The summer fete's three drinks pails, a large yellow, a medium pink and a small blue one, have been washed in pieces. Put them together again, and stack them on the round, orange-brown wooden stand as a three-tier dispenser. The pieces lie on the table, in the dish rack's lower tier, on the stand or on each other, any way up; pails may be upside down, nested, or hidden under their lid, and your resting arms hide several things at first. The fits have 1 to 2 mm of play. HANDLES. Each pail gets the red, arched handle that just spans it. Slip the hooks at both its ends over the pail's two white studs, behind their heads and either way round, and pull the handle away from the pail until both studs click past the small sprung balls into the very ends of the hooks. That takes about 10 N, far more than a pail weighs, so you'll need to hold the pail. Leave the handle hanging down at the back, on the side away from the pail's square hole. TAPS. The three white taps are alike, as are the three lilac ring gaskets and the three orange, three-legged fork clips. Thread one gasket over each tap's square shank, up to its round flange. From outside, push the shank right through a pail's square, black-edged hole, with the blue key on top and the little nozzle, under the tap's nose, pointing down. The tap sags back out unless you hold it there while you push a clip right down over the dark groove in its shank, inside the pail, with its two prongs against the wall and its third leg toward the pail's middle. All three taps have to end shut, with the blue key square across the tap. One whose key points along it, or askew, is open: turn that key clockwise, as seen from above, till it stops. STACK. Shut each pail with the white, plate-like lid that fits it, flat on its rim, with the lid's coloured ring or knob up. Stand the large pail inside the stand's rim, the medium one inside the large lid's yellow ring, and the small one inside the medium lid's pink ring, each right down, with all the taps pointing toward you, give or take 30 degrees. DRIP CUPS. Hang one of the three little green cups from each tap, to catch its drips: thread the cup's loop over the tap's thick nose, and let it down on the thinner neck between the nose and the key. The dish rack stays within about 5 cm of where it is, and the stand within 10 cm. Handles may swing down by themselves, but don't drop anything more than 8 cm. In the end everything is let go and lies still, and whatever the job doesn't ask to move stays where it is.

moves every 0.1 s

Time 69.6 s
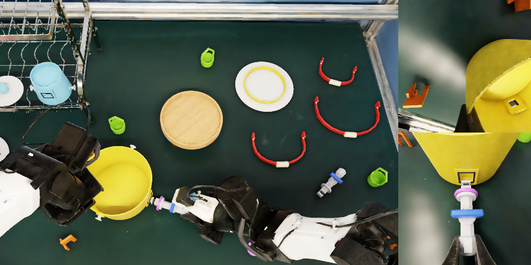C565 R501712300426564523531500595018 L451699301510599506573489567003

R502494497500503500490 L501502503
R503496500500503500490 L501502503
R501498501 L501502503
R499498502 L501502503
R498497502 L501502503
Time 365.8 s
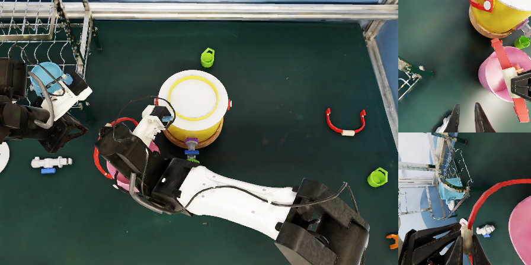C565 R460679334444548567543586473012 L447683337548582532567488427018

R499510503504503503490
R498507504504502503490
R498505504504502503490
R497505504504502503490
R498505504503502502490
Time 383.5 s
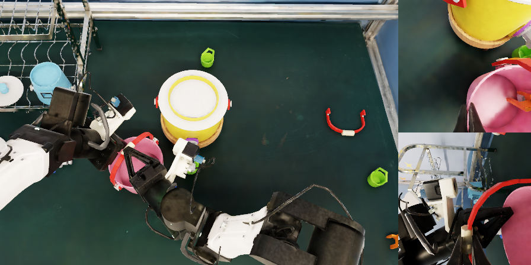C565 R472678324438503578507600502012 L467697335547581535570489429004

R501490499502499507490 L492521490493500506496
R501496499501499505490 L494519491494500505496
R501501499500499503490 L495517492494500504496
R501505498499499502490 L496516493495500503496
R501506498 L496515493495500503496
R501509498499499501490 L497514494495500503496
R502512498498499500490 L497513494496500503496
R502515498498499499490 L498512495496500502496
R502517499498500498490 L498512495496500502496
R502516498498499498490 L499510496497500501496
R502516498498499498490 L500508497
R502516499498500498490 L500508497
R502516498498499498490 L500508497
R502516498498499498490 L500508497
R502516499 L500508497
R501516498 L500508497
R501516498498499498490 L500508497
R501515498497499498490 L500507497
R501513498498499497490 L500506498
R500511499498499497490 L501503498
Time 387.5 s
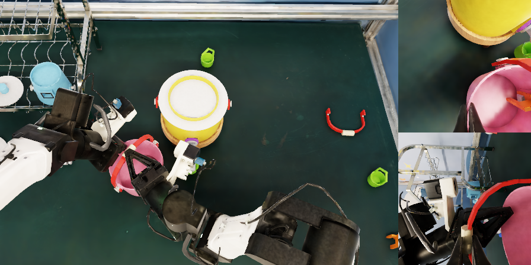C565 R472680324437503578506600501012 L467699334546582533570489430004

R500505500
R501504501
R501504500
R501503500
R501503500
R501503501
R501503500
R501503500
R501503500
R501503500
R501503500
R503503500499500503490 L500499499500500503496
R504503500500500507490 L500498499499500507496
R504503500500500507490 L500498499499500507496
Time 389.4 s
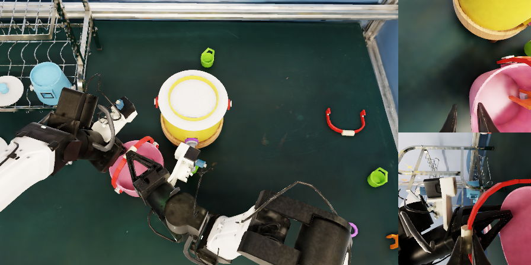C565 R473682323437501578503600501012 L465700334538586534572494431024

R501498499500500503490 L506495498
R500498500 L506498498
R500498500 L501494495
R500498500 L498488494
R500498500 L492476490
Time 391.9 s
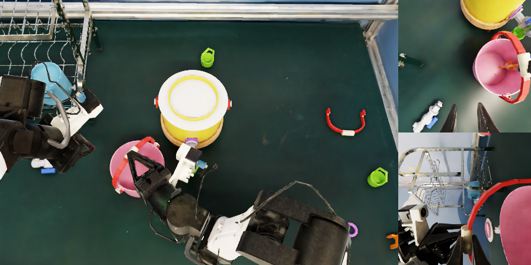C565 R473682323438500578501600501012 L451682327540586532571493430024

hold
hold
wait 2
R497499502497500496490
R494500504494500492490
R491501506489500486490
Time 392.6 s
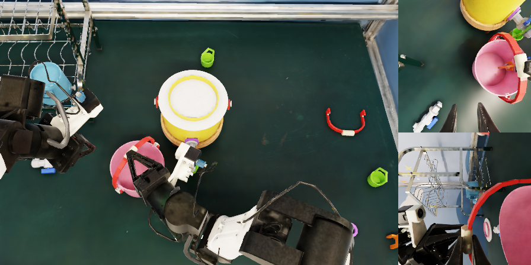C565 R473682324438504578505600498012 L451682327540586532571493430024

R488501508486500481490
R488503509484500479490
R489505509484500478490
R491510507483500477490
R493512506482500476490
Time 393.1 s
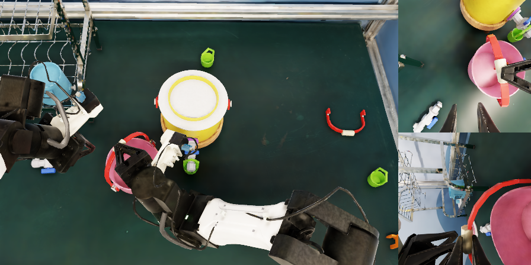C565 R466683328441531574528594483012 L451682327540586532571493430024

R496512505482500476490
R497512504482501476490
R500514502484501478490
R502519501485501479490
R507522498489501484490
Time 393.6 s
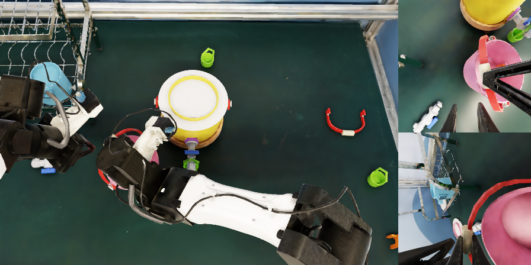C565 R462683330449555567548582469012 L451682327540586532571493430024

R509519498492502488490
R508512498496502492529
R505506500498502495528
R503503501499502497521
R503504501499502497500
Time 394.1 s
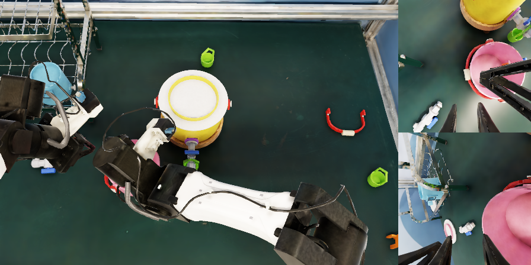C565 R464686329453560565552578466038 L451682327540586532571493430024

R503504501499502497500
R503504501499502497500
R503503501
R502502501
R505495495
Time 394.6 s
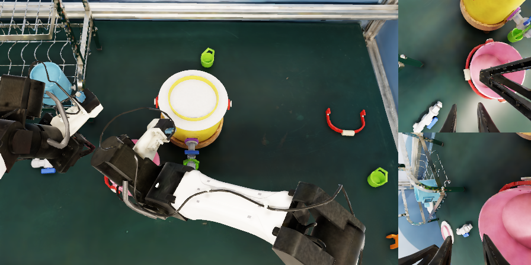C565 R464687329456562564554576464038 L451682327540586532571493430024

R508488488
R511483483
R514477479
R510478481
R506483487
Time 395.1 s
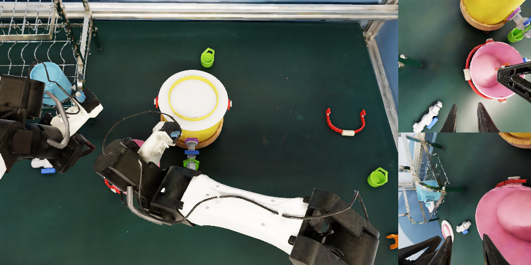C565 R467683326457563565554576463038 L451682327540586532571493430024

R504491492
R504496493
R504496493
R503495493
R502494494
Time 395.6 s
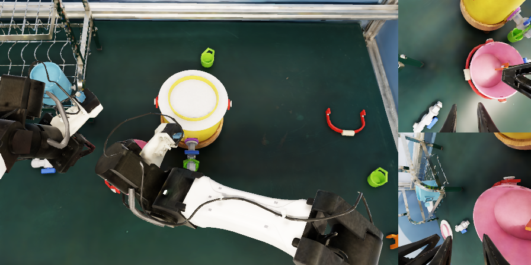C565 R469684325458563565555575463038 L451682327540586532571493430024

R500492496
R500494498
hold
hold
hold
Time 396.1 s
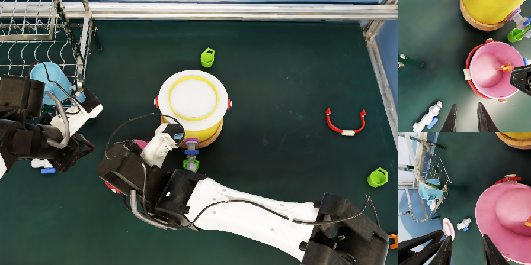C565 R469681324456562565554576463038 L451682327540586532571493430025

hold
hold
R501501501501497496488 L486504505501496499493
R503502503501494491488 L472508510502491498493
R503502503501493491493 L474509509502492498495
R504502503500491489500 L474514506503492498500
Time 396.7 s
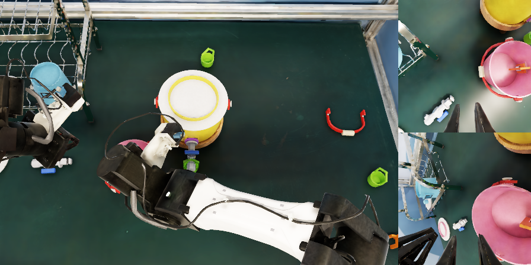C565 R470683324458564564560573466027 L442682330536585538578495437018

R503501504500489488500 L474516504503493497500
R504501506500488487500 L467518506504491496500
R503501507500490489500 L474512505504493497500
R504503505499489488500 L476512504505494497500
R504504505499488487500 L474513502506494497500
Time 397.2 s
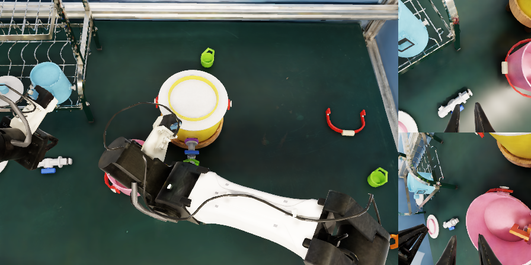C565 R471683325460568561571566474027 L430687332532583545585496448018

R505505505498487486500 L466517501506491497500
R504506505498489489500 L475513501505493497500
R505508504498488488500 L477510500506494498500
R505510503498487487500 L474511498507494498500
R506509504497486486500 L466515494506491498500
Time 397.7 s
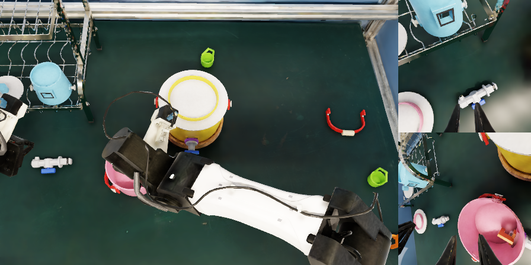C565 R474683325462573556582555485027 L414693331524580555593497462018

R504508505497489489500 L475512495505493498500
R505510504497488488500 L477510495507494498500
R506513503497487487500 L476511493507494499500
R507514502496486486500 L468515488507491499500
R505513503496488488500 L477511491506493499500
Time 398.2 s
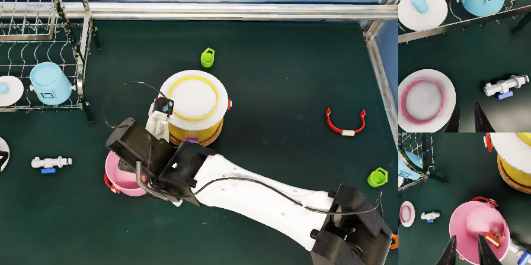C565 R477683326464578551590544496027 L399698327515577562597499478018

R507512503496485487500 L479511491507494499500
R508513502495484486500 L480511491507494500500
R508512502495485487500 L481512490506494500500
R510512501495482485500 L490513497504497499500
R512513499494479484500 L498513505504500499500
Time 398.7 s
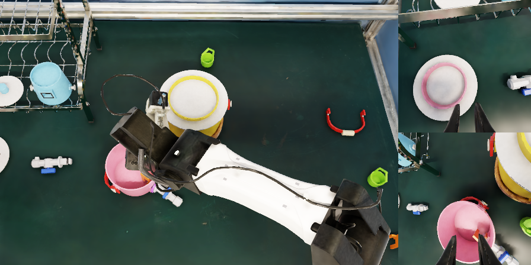C565 R480683327468583545594531511027 L390702324507574567599502488018

R515512499493476483500 L503510506503501499500
R516512498492475483500 L505507503503501499500
R512512497493480487500 L506503501502501499500
R511513496492481488500 L507503500
R510514495492482489500 L508504498501502497500
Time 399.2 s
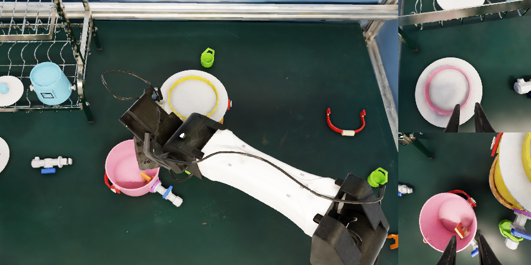C565 R485684327472590535593517532027 L389703325506573568599504488018

R508512497493484491500 L508505498501501497500
R505514499494488494500 L507504498500501497500
R502516500494491495500 L506502499
R500517502494494497500 L503500500
R499516502495495497500
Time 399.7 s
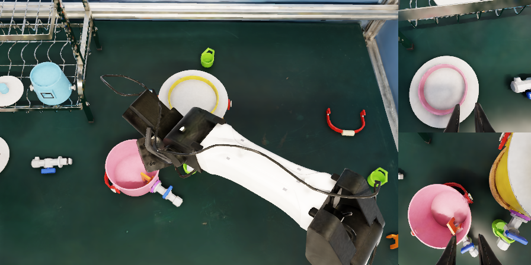C565 R487686327474592529590512542027 L390704324507572569599502488018

R499512502495497499500
R499509502496498499500
R499508502496498500500
R499508502496499499500
R499508502496499499500
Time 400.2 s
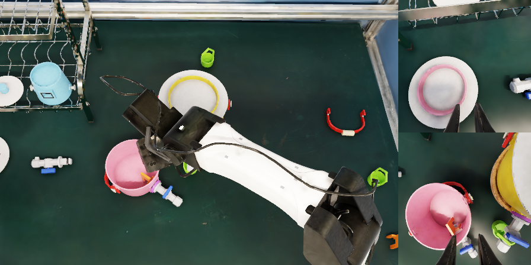C565 R487688327475593528589511544027 L391704325508572569599501488018

R499507502497499499500
R500504500
hold
hold
hold
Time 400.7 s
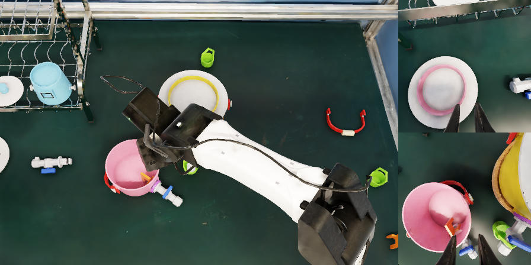C565 R487689327475594525589512544027 L391704324508572569599501488018

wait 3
R499510504 L500503503
R497521507 L500506506
R496527509 L500509509
R496529509500501500500 L498510512
R498521505 L496506510
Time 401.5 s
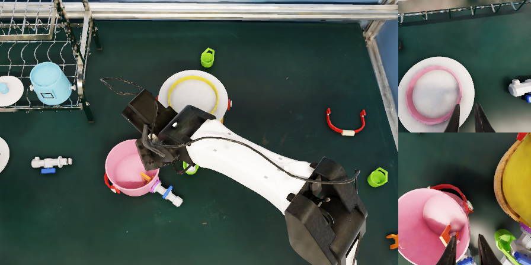C565 R486695329476594525589511544027 L392707326511573567599499486018

R497517504 L495505511502498502500
R497515504 L493504511502498502500
R497515503 L494505509501498502500
R499514501 L494505509501498502500
R501510500 L493503510501498503500
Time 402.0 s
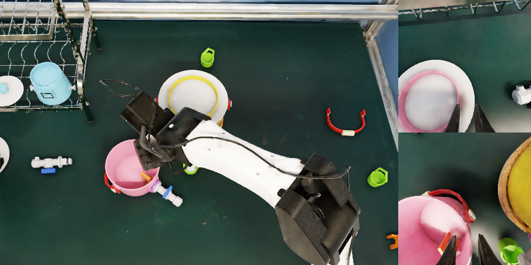C565 R484698331475594525589512544027 L393710329512572568599497486018

R502508499 L493504510501498503500
R502507499 L493504510501498503500
R502506499 L493504511501498503500
R500502500 L493506510500498503500
L493506507499497502500
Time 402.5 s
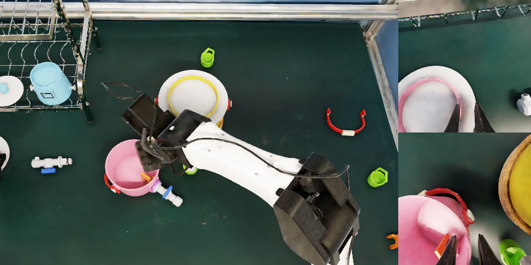C565 R485700331476594525589511544027 L393711332511571570599499485018

L493506504498497502500
L494506501498497501500
L494506500497497502500
L494506500497498502500
L494506499497498502500
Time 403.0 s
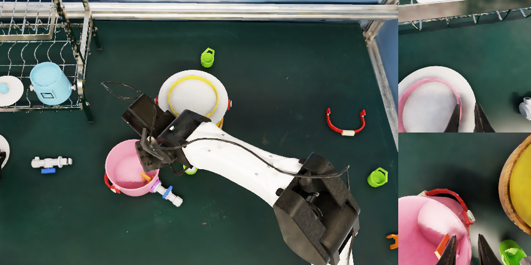C565 R485700331475594525589512544027 L393711333511570570599499485018

L494505499497498501500
L496505498498498501500
hold
hold
hold
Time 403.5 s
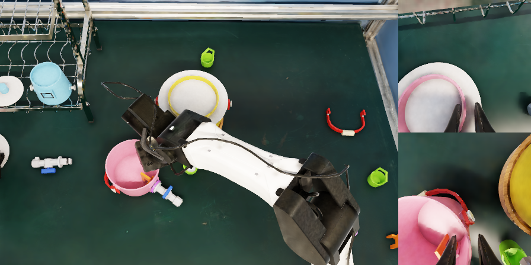C565 R485700331475594525589512544027 L391712333508572569599501487018

hold
R500500499500500500472 L501499499500500499482
R501500500500500500472 L502499500500500499482
R500500500500500500491 L502500499500500499495
L502500499
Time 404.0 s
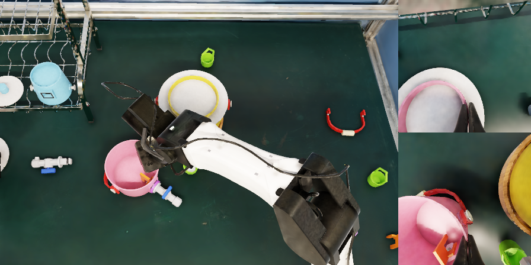C565 R485700331476594525589512544003 L391712333508572569599501488003

L502500499
L502500499
L502500499
L502500499
L502500499
L502500499
R500496499 L501495498
R500491499 L502490498
R501481499 L502480499
R501470499 L500471501
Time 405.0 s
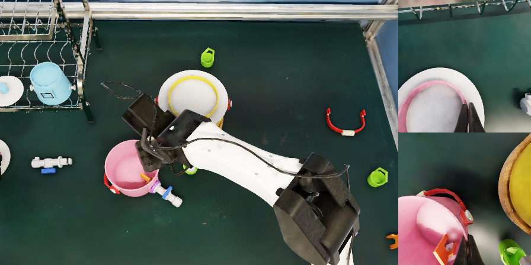C565 R485700331476594525589511544003 L392712331509574567599499488003

R500470500 L497473505503501501497
R497473502 L494476510504501503497
R496479503503500502497 L494483512505501503497
R496481503503500503497 L494485512505501503497
R495480504504500503497 L493484514506501504497
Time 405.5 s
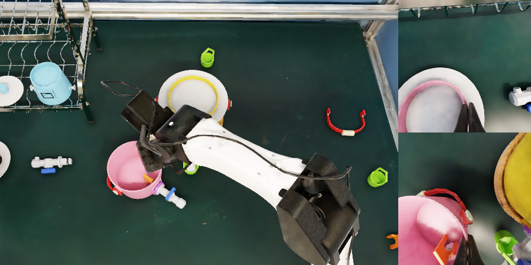C565 R487698329479595522590509543003 L394709329511576564599496488003

R494480505504500504497 L492483515507501504497
R494480505504500504497 L493484513507501504497
R495483504504500503497 L494488510506501503497
R497487502503500502497 L497492507504501502497
R499490502 L498494505503501502497
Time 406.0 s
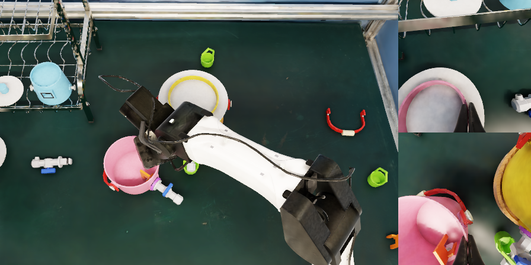C565 R485694331477594525589511543003 L392706332509573568599499488003

R500494501 L499496503
R500498501 L500498501
hold
hold
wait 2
R502483503501504503497
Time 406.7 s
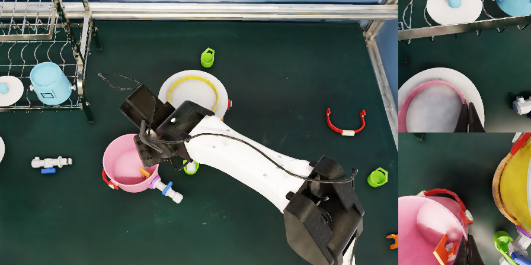C565 R485693331476594526590511543003 L392705332509572569599500487003

R505466506502509505497
R510444510503515508497
R515428513504519511497
R526427515503523510497
R534435515500525509497
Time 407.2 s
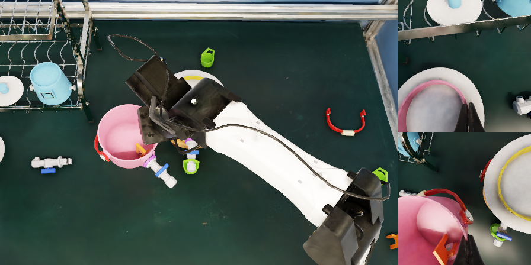C565 R487672335470589535593519531003 L392704332508572569599500487003

R540454515497525505497
R541470516495525502497
R542487518493524498497
R541497520492522496497
R540512524491521493497
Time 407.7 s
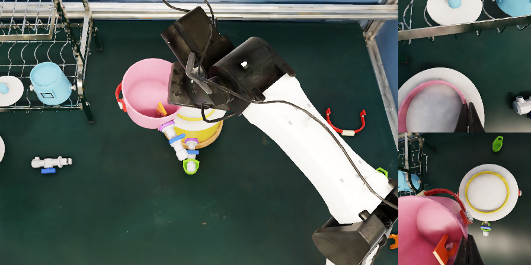C565 R503650344475586544596527500003 L392704332508572569599500487003

R538527525489519490497
R534534523488517489497
R524531516490512491497
R520525512492510493497
R518521510493508494497
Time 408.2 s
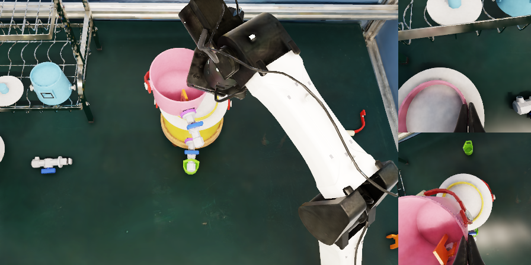C565 R513654350489591540597519483003 L392704332508572569599500487003

R517520511494508495497
R516522512494508495497
R514523511494507495497
R509522509495505495497
R507523508495504496497
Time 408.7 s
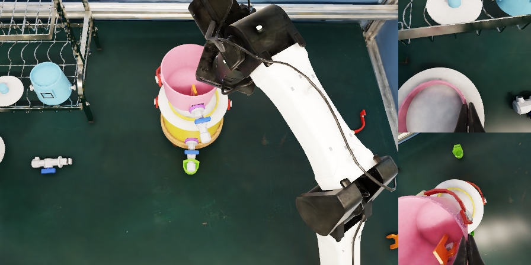C565 R518655353494592538595517475003 L392705332509572569599500487003

R506524507495503496497
R506527508495503496497
R505528507495503496497
R504528507496503496497
R502523507497503497497
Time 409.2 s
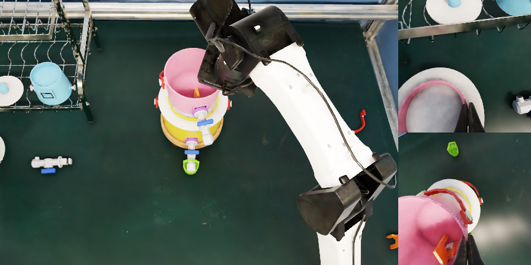C565 R519658353496593536595514473003 L392705332509572569599500487003

R501518508498502498497
R501515508499502498497
R501515507499502498497
R502515506498502498497
R501513504498501498497
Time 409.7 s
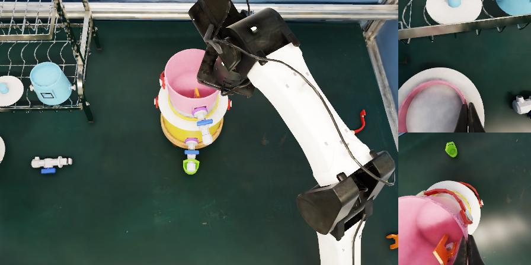C565 R519660354497593536595514472003 L392705332509572569599500487003

R501509503
R500506501
R500503500
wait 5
R500501501500500499497
R500502503
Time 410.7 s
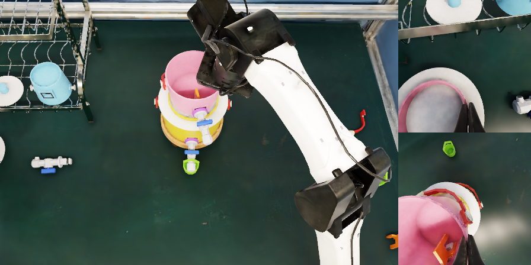C565 R520663355499594535595512471003 L392705332509572569599500487003

R500505503
R500506502
R500506501
R500505501
R500498501
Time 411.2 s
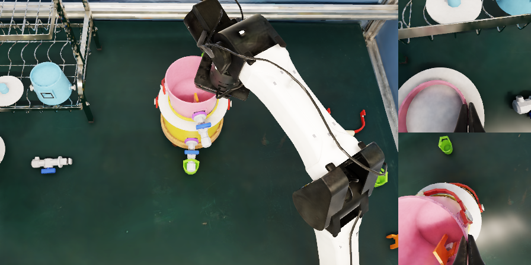C565 R519668356500594533595510471003 L392705332509572569599500487003

R501497499
R501500498
R501502498
R501501499
R500501499
